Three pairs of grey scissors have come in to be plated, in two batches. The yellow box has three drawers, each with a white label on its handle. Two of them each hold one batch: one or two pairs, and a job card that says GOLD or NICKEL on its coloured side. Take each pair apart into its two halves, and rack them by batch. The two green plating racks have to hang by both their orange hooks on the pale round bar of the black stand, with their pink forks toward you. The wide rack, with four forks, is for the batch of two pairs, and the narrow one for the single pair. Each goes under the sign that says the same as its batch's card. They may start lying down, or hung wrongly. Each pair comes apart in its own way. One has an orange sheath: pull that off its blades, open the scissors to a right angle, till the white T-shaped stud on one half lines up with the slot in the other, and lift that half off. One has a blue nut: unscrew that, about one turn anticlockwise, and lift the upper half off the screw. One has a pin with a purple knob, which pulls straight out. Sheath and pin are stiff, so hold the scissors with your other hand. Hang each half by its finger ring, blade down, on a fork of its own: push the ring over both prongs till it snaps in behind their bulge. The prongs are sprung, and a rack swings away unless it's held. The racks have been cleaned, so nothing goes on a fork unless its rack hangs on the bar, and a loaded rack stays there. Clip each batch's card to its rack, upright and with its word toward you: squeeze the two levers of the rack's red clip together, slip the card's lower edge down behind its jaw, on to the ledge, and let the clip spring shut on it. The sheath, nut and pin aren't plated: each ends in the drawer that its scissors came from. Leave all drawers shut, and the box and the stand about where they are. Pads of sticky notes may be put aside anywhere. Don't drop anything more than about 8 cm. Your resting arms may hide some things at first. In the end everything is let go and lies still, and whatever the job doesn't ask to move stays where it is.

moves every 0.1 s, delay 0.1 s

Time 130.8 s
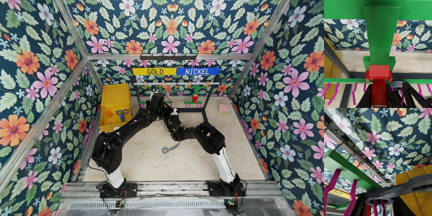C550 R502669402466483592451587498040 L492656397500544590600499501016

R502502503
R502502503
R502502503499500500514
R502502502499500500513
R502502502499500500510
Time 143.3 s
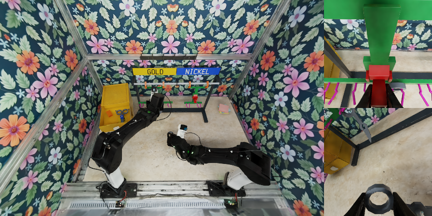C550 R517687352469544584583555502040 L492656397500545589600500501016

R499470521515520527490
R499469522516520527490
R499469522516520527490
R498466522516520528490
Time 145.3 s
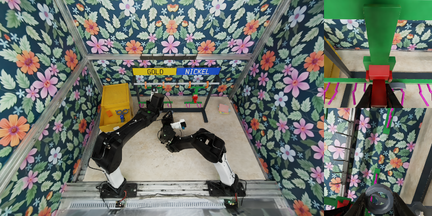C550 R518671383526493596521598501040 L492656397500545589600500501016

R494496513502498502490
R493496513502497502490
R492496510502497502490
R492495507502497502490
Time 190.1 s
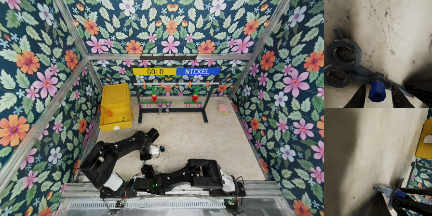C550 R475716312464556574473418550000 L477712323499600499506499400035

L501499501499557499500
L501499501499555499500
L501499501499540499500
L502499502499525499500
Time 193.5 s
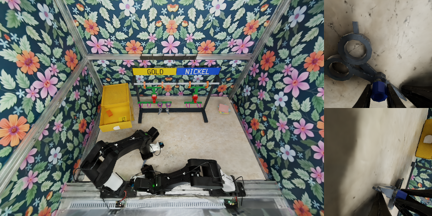C550 R475716312464556574473418550000 L478711324500600498543498410021

L499499499501433500490
L499499500501432500490
L499499500501432500490
L500499499501432500490
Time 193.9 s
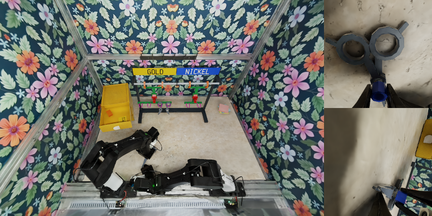C550 R475716312464556574473418550000 L478711324500600498588499453021

L500498499501432500490
L500498500502433501490
L499498500502434501490
L499498501502436501490
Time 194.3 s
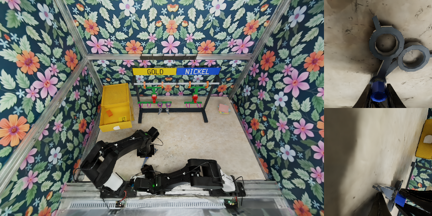C550 R475716312464556574473418550000 L478711324501600498599500515021

L499498501502437501490
L499497501502439501490
L499497501502441501490
L499497501502444501490
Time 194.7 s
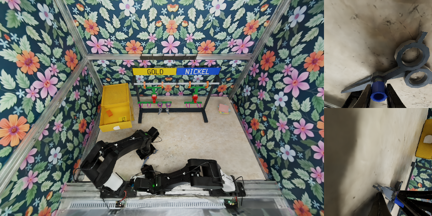C550 R475716312464556574473418550000 L478711324501600498573501568021

L499497501502446502490
L499497502502461502490
L499497502502476502490
L498498501502488502490
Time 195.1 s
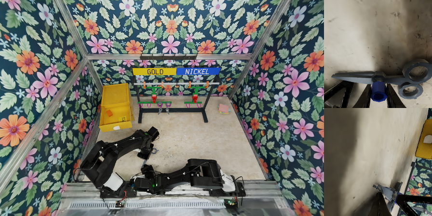C550 R475716312464556574473418550000 L478711324501600498535501594021

L498498501502494502490
L498498501502497502490
L497498500502498502490
L498498501
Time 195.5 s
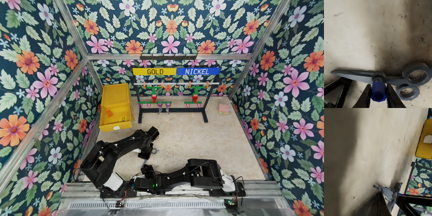C550 R475716312464556574473418550000 L478711324501600498528501596021

L498498501
L498498501
L498499501
L498499501
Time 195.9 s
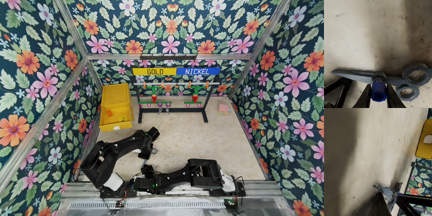C550 R475716312464556574473418550000 L478711324499600499527501596021

hold
hold
L499494499
L499488499
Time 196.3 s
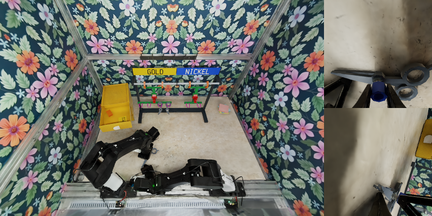C550 R475716312464556574473418550000 L478710324499600500527500596021

L500482500
L500480500
L499487499
L498494497
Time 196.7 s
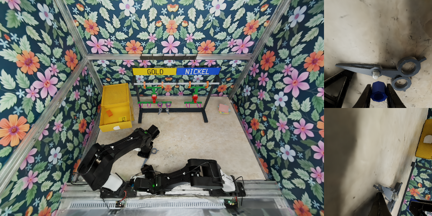C550 R475716312464556574473418550000 L478705325500600502527498596021

L498499497
hold
hold
hold
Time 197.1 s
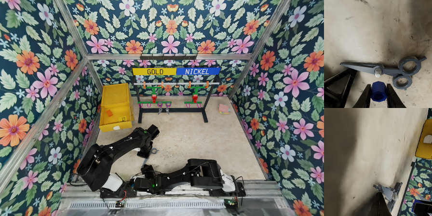C550 R475716312464556574473417550000 L478704324499600500527500596021

hold
R502490495 L500486500500502500490
R505480489 L499473499
R507474487 L496461498502507501490
R507470485 L491456495503511503490
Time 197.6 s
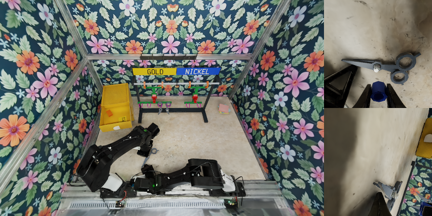C550 R476714312465557575473418550000 L478699325500600502528498596021

R506471484 L486456491503514505490
R506481489 L482458493502516507490
R504489494 L479460496502517508490
R502492497 L478462499502517509490
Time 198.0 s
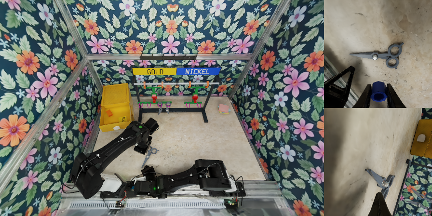C550 R478708308465556575473418550000 L477684325499600508539493592021

R500492497 L475463504503517509490
R499492497 L472464509503517509490
R499491497 L472466512504517508490
R498492497 L472469516504518508490
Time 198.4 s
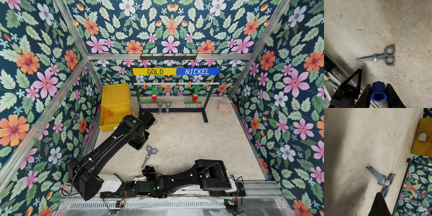C550 R478708308466557575473418550000 L471671328495599513553491584021

R498493497 L472471519504519508490
R498496498 L472473522504519508490
L473477527503520509490
L474482531502520509490
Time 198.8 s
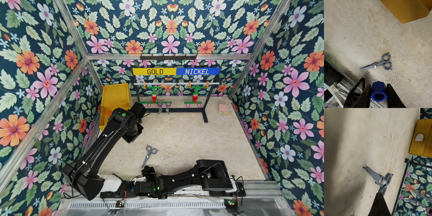C550 R478706307465556575474417550000 L464661333494598520564489576021

L474484534502520509490
L475487537503520508490
L475488539504520508490
L476490542504519507490
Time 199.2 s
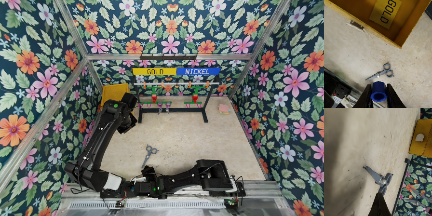C550 R478706307465556575474417550000 L454654343490596525577491564021

L478493546505519506490
L480496550505519506490
L481498551505519505490
L483500553506518504490
